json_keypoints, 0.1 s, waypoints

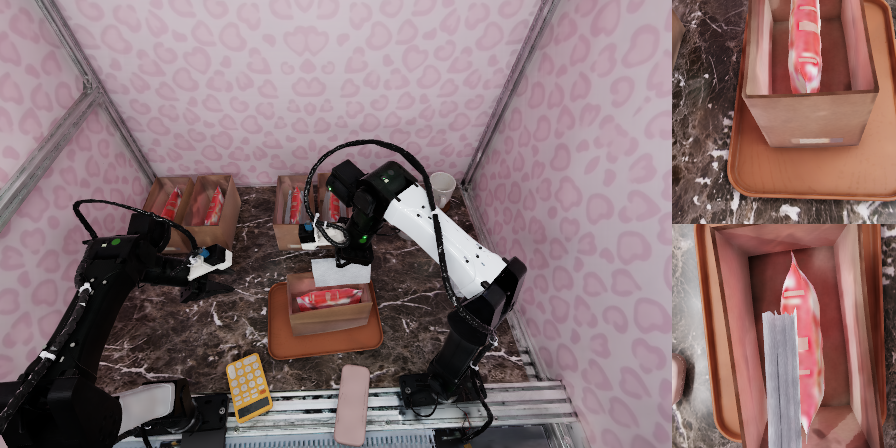R 225 -79 269, -6 32 -94, 100 -4 -7, 6. L 221 173 236, 10 -76 -65, -99 -5 -9, 39. Camera -137 -26 881, 61 -7 -79, -10 -100 1
{"right": {"points": [232.0, -117.5, 382.8, 212.2, -78.2, 270.4, 237.9, -79.2, 268.5]}, "left": {"points": [209.1, 263.7, 313.2, 191.8, 171.4, 232.9, 250.8, 174.6, 238.5]}}

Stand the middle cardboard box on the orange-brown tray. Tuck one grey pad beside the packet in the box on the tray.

{"right": {"points": [233.3, -97.8, 378.9, 202.8, -52.4, 271.5, 225.4, -50.3, 268.4]}, "left": {"points": [205.5, 264.3, 306.5, 178.3, 168.7, 232.8, 238.8, 171.0, 232.3]}}
